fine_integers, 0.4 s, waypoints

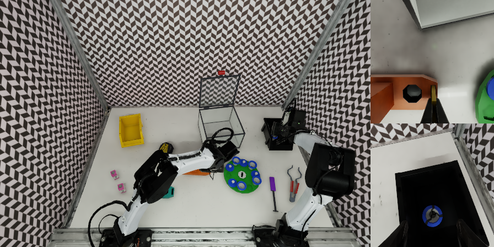R 476 -420 109, 68 -16 -72, -23 -97 0, 59. L 297 -49 54, 36 -1 -93, -6 -100 -1, 4. Camera -117 62 886, 63 1 -77, 0 -100 -1
47632,-41954,10944,28168,-3292,11386,5929,29690,-4927,5362,-30830,979,-5796,410

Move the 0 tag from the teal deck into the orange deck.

47651,-41951,10918,28151,-3289,11402,5958,29725,-4880,5211,-30862,966,-5692,1984
